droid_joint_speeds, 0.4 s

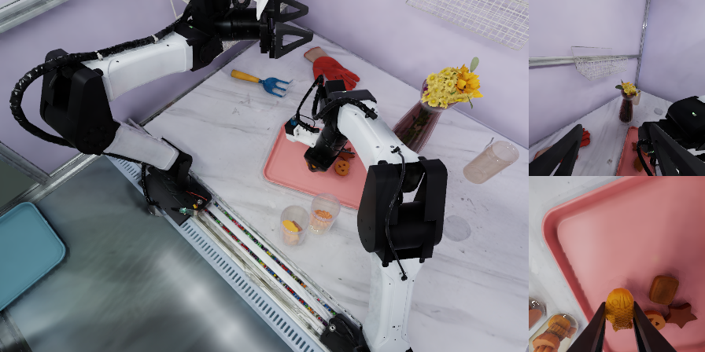R joints 49 130 108 -65 -9 -47, 280 56 50, -7 15 -99, 99 11 -6, 33. L joints 5 67 49 17 51 -1, 360 202 344, 70 -72 -1, -72 -70 2, 83. Camera -89 -114 716, 33 33 -88, 68 -73 -2

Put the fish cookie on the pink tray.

[-0.01, 0.04, -0.14, 0.18, -0.01, 0.00, 0.70, 0.00, 0.00, 0.00, 0.00, 0.00, 0.00, 0.10]
